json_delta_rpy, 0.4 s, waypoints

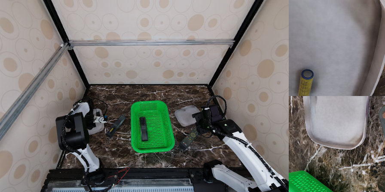R 253 -255 191, 58 4 -81, -77 -29 -57, 72. L 289 424 55, -7 21 -97, -92 -38 -2, 9. Camera -129 65 881, 65 -1 -76, -1 -100 1

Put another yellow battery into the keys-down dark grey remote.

{"right": {"position": {"x": 0.0, "y": 0.1, "z": 0.1}, "rotation": {"roll": 0.0, "pitch": 0.0, "yaw": 0.1}}, "left": {"position": {"x": 4.7, "y": -101.7, "z": 30.3}, "rotation": {"roll": -13.9, "pitch": -11.8, "yaw": 25.8}, "grip": 0.00}}
